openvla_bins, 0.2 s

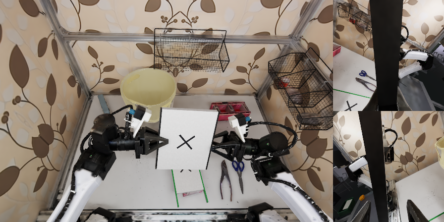R 155 112 620, -99 -8 -6, -3 -35 94, 51. L -8 92 585, 100 -2 9, 9 40 -91, 16. Camera 921, 2 -61 -79

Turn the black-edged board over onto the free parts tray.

123 128 128 127 125 126 140 128 128 128 128 128 128 0
